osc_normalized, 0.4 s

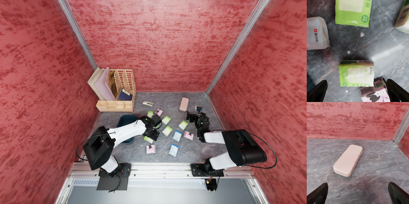R 395 -289 117, 96 -7 -27, -5 -100 8, 90. L 219 80 69, 14 -6 -99, -43 -90 -1, 90. Camera -50 58 797, 63 -1 -77, 0 -100 1

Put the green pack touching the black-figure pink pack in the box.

[0.000, 0.000, 0.000, 0.000, 0.000, 0.000, -1.00, 0.013, -0.001, -0.206, 0.001, 0.001, 0.002, -1.00]
